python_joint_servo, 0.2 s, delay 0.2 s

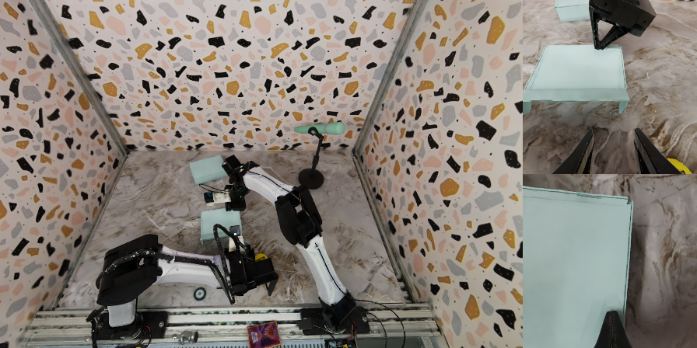R joints 36 135 115 -57 -20 -65, 378 39 56, -2 39 -92, 97 21 7, 0. L joints -77 110 66 -37 -57 -81, 215 -5 77, 84 11 -54, 14 -99 2, 36. Camera -142 -67 858, 66 -3 -75, -2 -100 1
right.servo_j([0.631, 2.358, 2.008, -1.000, -0.352, -1.128])
right.gripper.move(0.000)
left.servo_j([-1.345, 1.918, 1.151, -0.653, -0.995, -1.415])
left.gripper.move(0.036)

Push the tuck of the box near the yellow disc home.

right.servo_j([0.631, 2.358, 2.001, -1.019, -0.359, -1.126])
left.servo_j([-1.351, 1.990, 1.225, -0.700, -0.996, -1.423])
left.gripper.move(0.037)
